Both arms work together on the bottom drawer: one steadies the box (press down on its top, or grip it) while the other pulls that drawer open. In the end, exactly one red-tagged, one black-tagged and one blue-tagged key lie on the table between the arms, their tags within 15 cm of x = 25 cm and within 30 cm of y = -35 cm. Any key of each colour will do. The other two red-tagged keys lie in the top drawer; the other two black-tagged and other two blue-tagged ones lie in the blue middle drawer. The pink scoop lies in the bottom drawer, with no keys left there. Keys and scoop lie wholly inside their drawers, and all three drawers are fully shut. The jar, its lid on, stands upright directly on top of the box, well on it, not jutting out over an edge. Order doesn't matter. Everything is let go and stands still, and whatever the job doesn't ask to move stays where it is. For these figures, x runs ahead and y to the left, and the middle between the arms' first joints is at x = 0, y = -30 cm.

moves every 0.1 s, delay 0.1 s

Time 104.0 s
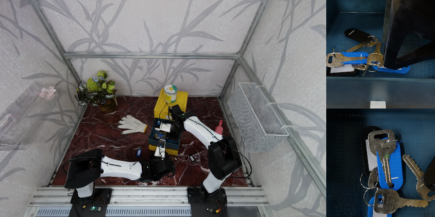C551 R510695356459591509519499598035 L505694338518539590598502480012

R500503500
hold
hold
hold
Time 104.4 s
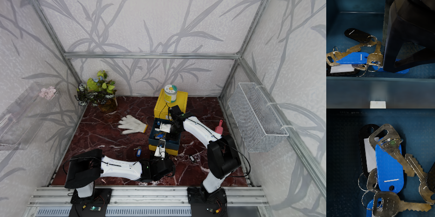C551 R510696356460591509519499598035 L505694338518539590598502480012

hold
R500485498 L500500500500500500540
R500469497 L500500500500500500540
R506447495500502500500 L498501501500499501538
R511430495501503501500 L487509505500497505510
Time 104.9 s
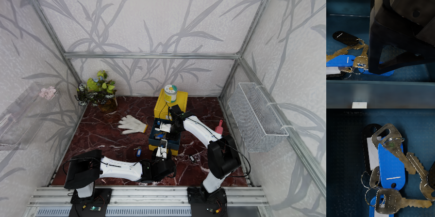C551 R510693356460591508519500598035 L509691337523538590597495477052

R535442489501509503500 L484513505500496507505
R558460483501514504500 L485513504500497507500
R575481480500519504500 L485512504500497507500
R574493480500519505500 L488510503500497506500
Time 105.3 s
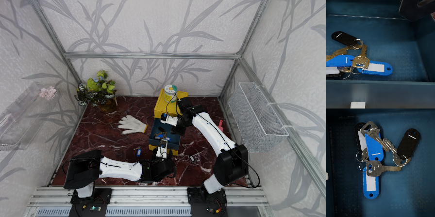C551 R521677356459590517531496595035 L508692337523539589597497477059

R567502485503521507500 L492505502500498504500
R564506491507524508500 L496503501
R557509499513527509500 L501502514501499500500
R551507509518530508500 L505501527502499500500
